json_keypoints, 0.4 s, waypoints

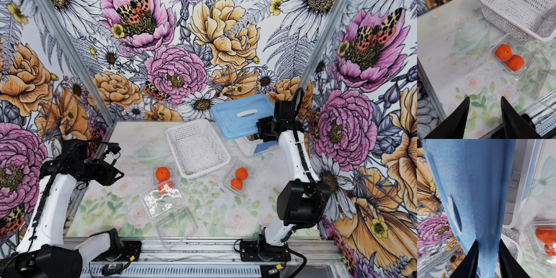R 450 -304 259, 67 21 -72, -67 -26 -70, 30. L 247 305 209, 45 -27 -85, -51 -86 0, 52. Camera -123 -68 867, 64 -1 -76, 0 -100 1
{"right": {"points": [370.3, -328.9, 345.1, 466.9, -297.6, 276.4, 433.4, -310.3, 241.7]}, "left": {"points": [192.7, 337.2, 311.0, 228.8, 274.4, 208.9, 265.1, 336.0, 208.9]}}

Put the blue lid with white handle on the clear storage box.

{"right": {"points": [409.6, -450.5, 324.9, 493.0, -416.4, 244.9, 479.6, -421.9, 231.1]}, "left": {"points": [192.7, 337.2, 310.8, 228.8, 274.5, 208.6, 265.1, 336.1, 208.6]}}
